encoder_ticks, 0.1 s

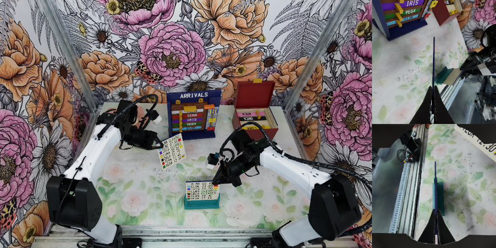R joints 26 87 62 -56 -45 -56, 200 -72 148, -21 69 -70, 97 3 -26, 3. L joints -9 90 82 -63 41 10, 312 143 227, 14 -69 -71, -50 -67 55, 3. Camera -140 58 887, 65 -2 -76, -1 -100 2
2349,3037,2752,1412,1531,1410,3,1950,3067,2984,1326,2520,2167,3

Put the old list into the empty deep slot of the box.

2336,3044,2834,1331,1521,1394,0,1950,3067,2984,1326,2520,2167,0
